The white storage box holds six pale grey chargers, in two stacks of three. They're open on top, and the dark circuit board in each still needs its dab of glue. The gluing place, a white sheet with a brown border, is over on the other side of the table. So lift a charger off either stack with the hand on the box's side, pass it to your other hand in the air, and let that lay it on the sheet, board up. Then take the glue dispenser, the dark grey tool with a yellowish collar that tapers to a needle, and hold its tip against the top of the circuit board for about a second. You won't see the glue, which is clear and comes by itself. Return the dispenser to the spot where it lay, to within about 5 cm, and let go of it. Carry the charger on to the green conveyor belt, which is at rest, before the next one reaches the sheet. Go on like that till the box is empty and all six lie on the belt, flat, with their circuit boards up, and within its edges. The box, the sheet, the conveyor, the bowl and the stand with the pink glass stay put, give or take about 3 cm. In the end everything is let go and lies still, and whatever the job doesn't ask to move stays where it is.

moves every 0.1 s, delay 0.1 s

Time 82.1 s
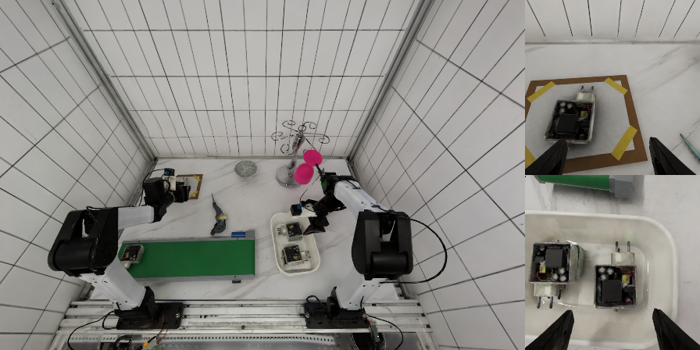C550 R536675335448585489482502598077 L406680383506556583600497495072

L524495481487481498500
L524490483488480498500
L522486487490481499500
L524486485490480498495
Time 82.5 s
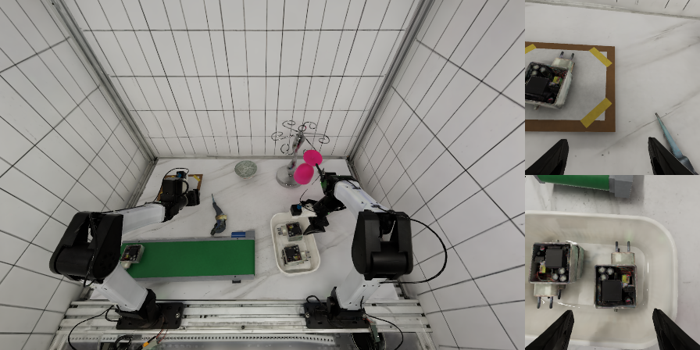C550 R536675335448585489482502598077 L418683376498569572600495507070

L524488483489479498495
L521489483490480499495
L524492481489480499495
L524498479487480500495
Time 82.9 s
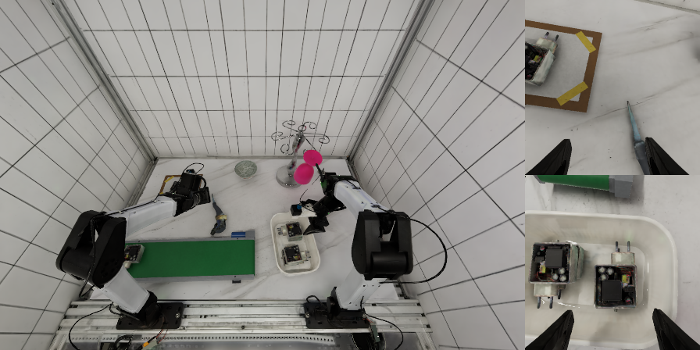C550 R536675335448585489482502598077 L430679372492576564598494520064

L521502479486481501500
L520504478486482501495
L514503479487482502495
L512502481489484502500
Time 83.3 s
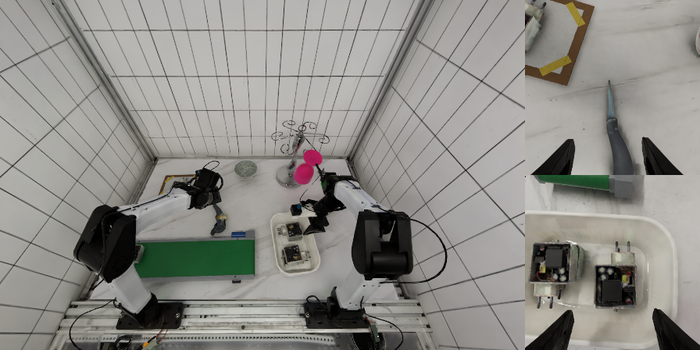C550 R536675335448585489482502598077 L441679368487584552595495532058

L507501485492487503500
L504502486494489503500
L502503489495490504500
L502502492496491504500
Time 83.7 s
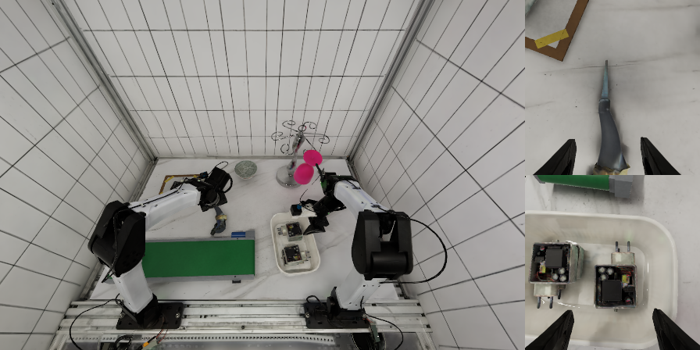C550 R536675335448585489482502598077 L446680364484589543591497541056

L503502494497492503500
L500500495499494503500
L498501497500495503500
L497503499500496504500
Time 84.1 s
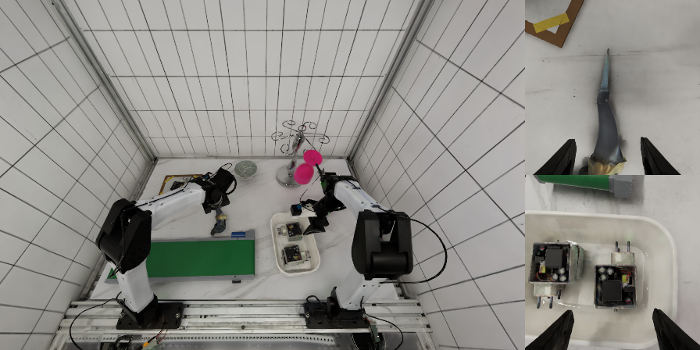C550 R536675335448585489482502598077 L448682362482590539589499545056

L498506499500496504500
L497506499500497504500
L497502500501497504500
L497499501502497503500
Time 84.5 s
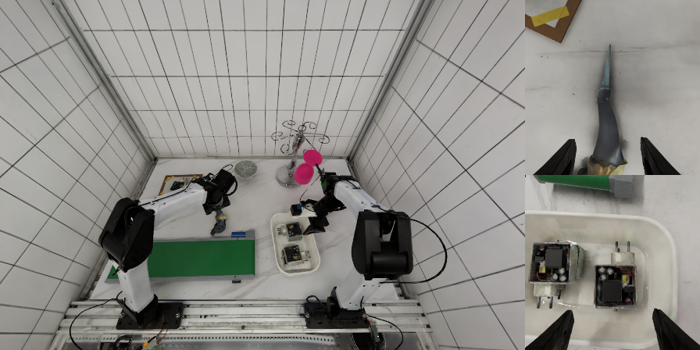C550 R536675335448585489482502598077 L448684362481591537589500546056

L497499501502498503500
L497499501502498503500
L497499500501498504500
L497500499501498503500
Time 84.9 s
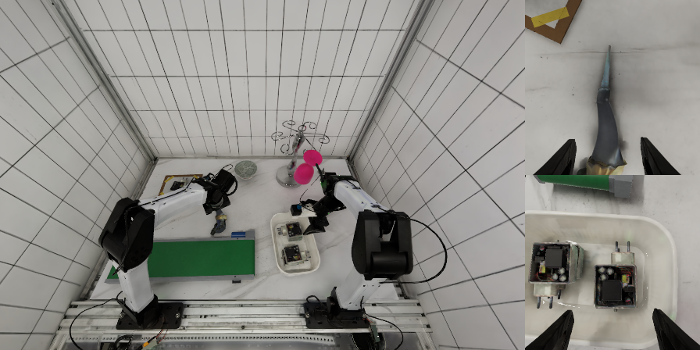C550 R536675335448585489482502598077 L448683362481591538589500546056

L497500499501498503500
L498499500
L498500500
hold
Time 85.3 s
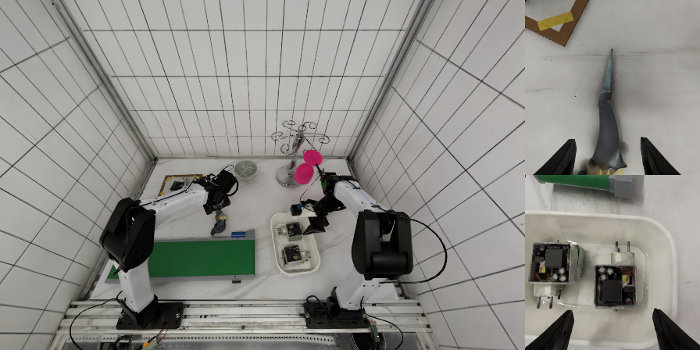C550 R536675335448585489482502598077 L448683362478589539588501548056

hold
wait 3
L499508504500501499500
L496517507500502499500
L495528506
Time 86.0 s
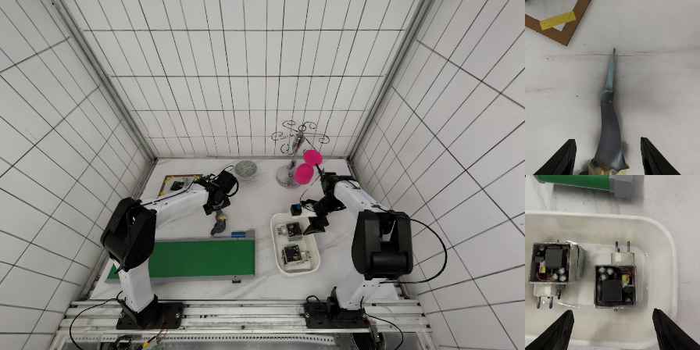C550 R536675335448585489482502598077 L447684362477589539588502548056

L495536503
L495535501
L498529501
L499520502
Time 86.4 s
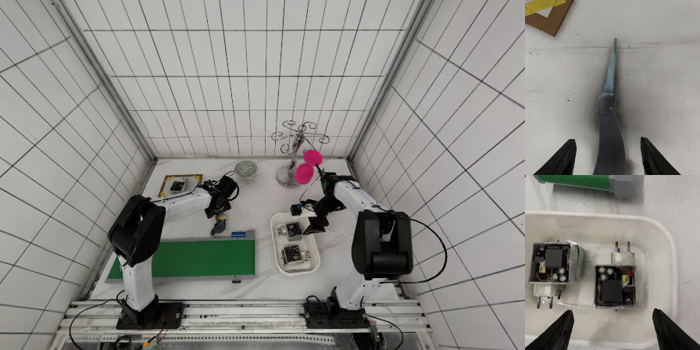C550 R536675335448585489482502598077 L447693363477590538588503547056

L499515502
L498511501500501499495
L497509500499501499495
L496508498
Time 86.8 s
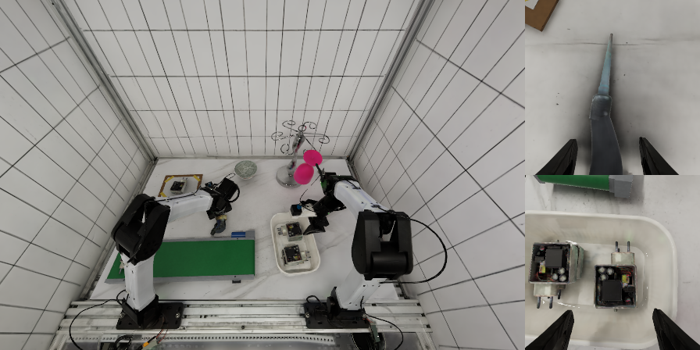C550 R536675335448585489482502598077 L447696364478589539588501547053

L496507498
L496507497
L496507497
L496506497
